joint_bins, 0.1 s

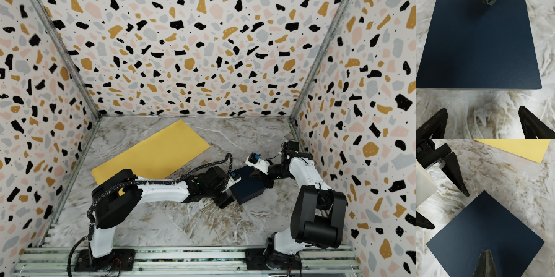R joints -13 85 55 -53 -44 -79, 285 -250 117, 25 65 -72, 93 -36 -1, 0. L joints -61 114 71 -3 1 2, 243 -150 62, 31 -62 -72, -89 -45 0, 83. Camera -145 -44 875, 64 -3 -77, -1 -100 2

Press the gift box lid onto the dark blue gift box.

129 129 124 133 129 130 0 123 131 126 133 117 119 228
